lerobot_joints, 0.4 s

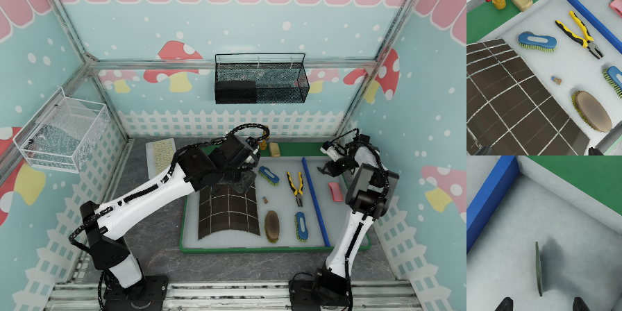R joints -23 133 108 -50 -25 -55, 492 -443 54, 38 28 -88, 57 -82 -2, 43. L joints -56 97 106 -59 -10 -12, 274 -37 299, 50 -40 -77, -63 -78 0, 64. Camera -126 -7 878, 64 0 -77, 2 -100 2
{"right_j1.pos": -22.8, "right_j2.pos": 133.2, "right_j3.pos": 107.8, "right_j4.pos": -49.8, "right_j5.pos": -24.9, "right_j6.pos": -55.2, "right_grip.pos": 47, "left_j1.pos": -56.1, "left_j2.pos": 97.1, "left_j3.pos": 105.5, "left_j4.pos": -59.4, "left_j5.pos": -10.4, "left_j6.pos": -11.9, "left_grip.pos": 69}

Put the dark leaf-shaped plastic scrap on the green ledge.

{"right_j1.pos": -21.9, "right_j2.pos": 135.7, "right_j3.pos": 108.0, "right_j4.pos": -47.7, "right_j5.pos": -26.0, "right_j6.pos": -58.6, "right_grip.pos": 46, "left_j1.pos": -56.1, "left_j2.pos": 97.1, "left_j3.pos": 105.5, "left_j4.pos": -59.4, "left_j5.pos": -10.4, "left_j6.pos": -11.9, "left_grip.pos": 69}
